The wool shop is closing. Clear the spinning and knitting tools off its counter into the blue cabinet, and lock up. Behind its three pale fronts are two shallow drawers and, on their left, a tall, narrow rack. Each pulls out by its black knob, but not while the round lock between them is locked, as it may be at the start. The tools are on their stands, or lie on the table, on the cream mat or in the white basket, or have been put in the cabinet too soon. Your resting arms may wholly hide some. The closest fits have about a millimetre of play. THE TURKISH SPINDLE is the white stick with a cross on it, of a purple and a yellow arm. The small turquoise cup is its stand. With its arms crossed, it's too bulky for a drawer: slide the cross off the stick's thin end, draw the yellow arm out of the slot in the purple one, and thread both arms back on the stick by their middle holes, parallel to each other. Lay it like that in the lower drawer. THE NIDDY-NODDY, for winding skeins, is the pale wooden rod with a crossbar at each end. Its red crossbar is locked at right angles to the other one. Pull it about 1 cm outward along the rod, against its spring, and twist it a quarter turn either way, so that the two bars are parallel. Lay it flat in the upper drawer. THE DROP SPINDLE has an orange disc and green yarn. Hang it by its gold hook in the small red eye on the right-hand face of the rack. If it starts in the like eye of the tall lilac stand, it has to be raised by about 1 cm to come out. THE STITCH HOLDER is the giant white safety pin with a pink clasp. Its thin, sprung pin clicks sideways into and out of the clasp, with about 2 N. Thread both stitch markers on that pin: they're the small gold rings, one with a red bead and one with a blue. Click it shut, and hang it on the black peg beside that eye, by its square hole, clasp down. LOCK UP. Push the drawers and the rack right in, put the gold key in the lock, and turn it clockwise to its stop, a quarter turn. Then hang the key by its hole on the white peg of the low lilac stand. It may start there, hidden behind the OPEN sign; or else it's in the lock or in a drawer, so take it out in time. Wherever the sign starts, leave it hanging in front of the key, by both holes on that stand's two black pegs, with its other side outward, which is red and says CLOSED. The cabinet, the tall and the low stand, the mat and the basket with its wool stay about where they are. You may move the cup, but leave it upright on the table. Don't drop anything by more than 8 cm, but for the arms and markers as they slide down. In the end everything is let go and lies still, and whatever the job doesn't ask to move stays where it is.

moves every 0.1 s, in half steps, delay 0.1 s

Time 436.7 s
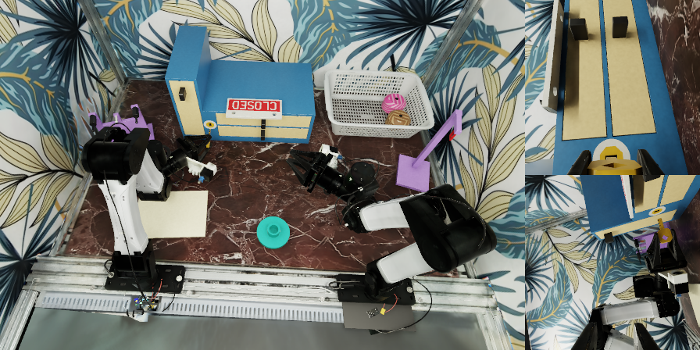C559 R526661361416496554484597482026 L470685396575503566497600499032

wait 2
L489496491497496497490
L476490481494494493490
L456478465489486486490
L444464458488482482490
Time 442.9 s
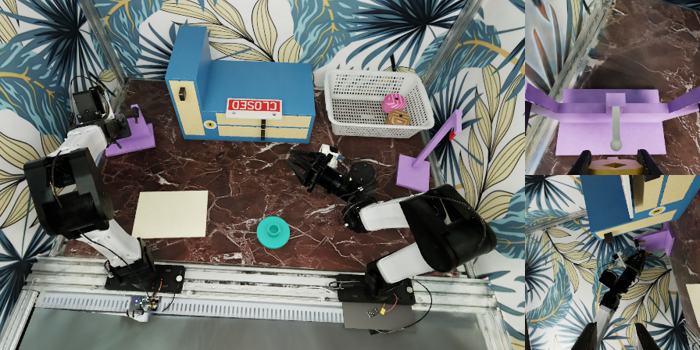C559 R526661361416496554484597482026 L393680401479570569595497532032

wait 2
L499500502
L499502502
L500504504
L502506505
L501506507
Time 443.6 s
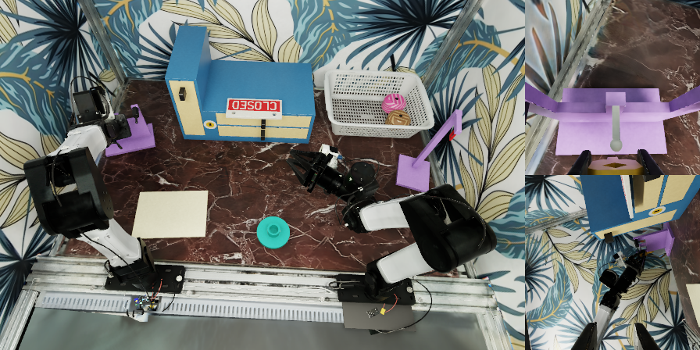C559 R526661361416496554484597482026 L393681401479570568595497532032

L499504508
L499500508
L500498511
L500494511
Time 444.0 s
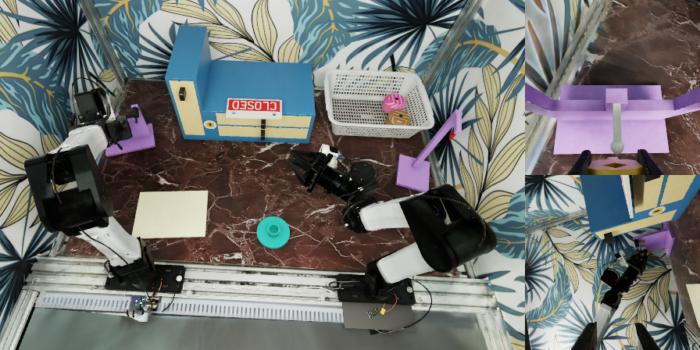C559 R526661361416496554484597482026 L393682401479571567595497532032

L498492510
L499492508506500501490
L499490508506500501490
L499492508
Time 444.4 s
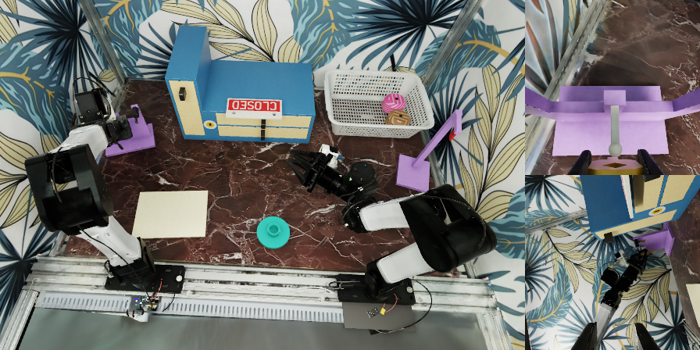C559 R526661361416496554484597482026 L393682402479570568595497532032

L498496504
hold
hold
hold
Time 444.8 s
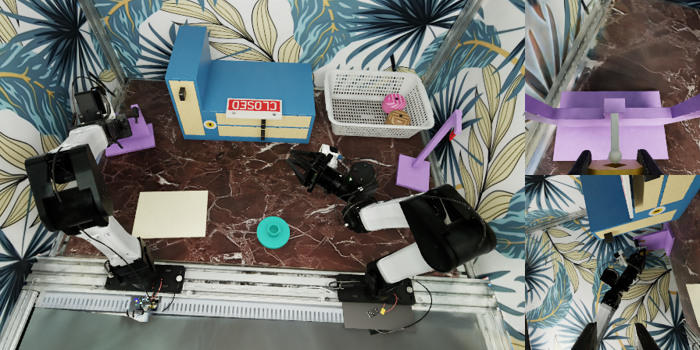C559 R526661361416496554484597482026 L393681403479569569595497532032

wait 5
L503502499
hold
hold
L500500500
L499498502502500501490
L498496504
L498494505504500502490
L497490507505500502490
L498488510507500503490
L498488510507500503490
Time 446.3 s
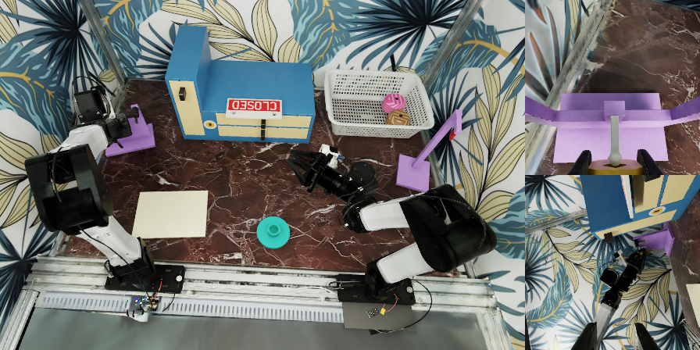C559 R526661361416496554484597482026 L392680403479568570595497532032

L498488510507500503490
L496488509507500503490
L497490507505500502490
L498492505
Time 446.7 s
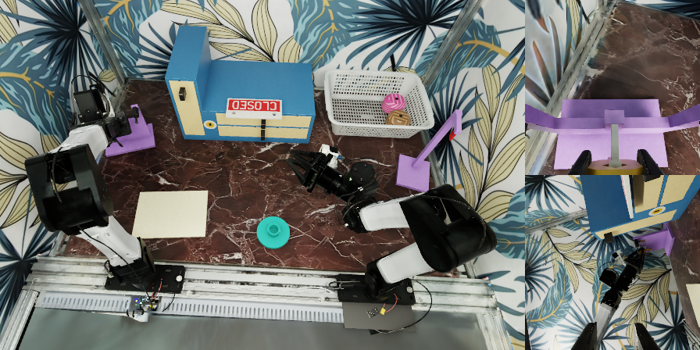C559 R526661361416496554484597482026 L392679404478566572595497532032

L498494505
L498494505
L498494505
L498494505
L498494505
L498494505
L498494505
L498494504
L498494504
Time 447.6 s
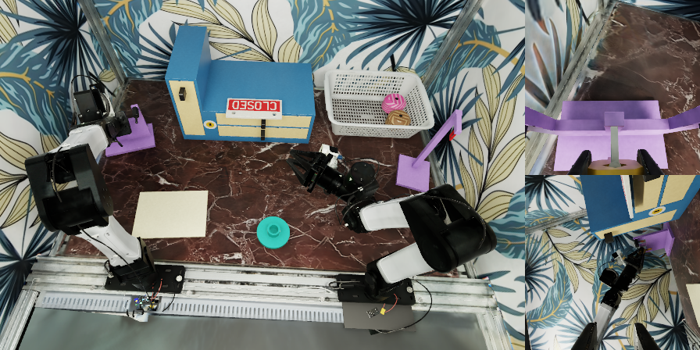C559 R526661361416496554484597482026 L392679405478566572595497532032

L498494504
L499494502
L499494502
L499494502
L499494502
L499494502
L498496504
L500496504
L499500506
L499502508
L496506509498500499490
L496510509495498498490
L495510511491500496490
